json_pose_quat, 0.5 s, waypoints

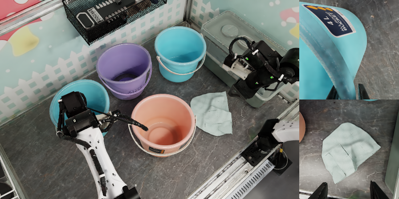R 201 -263 226, 41 8 -91, 17 -98 -1, 50. L 417 229 174, 39 -11 -91, -90 17 -41, 19. Camera 7 286 962, 41 -32 -86, -62 -79 0
{"right": {"position": [0.201, -0.263, 0.226], "rotation": [0.022, -0.973, -0.084, -0.214], "gripper": 0.050}, "left": {"position": [0.417, 0.229, 0.174], "rotation": [0.120, -0.621, 0.756, -0.172], "gripper": 0.019}}

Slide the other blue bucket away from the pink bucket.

{"left": {"position": [0.428, 0.236, 0.171], "rotation": [0.137, -0.615, 0.758, -0.168], "gripper": 0.007}}
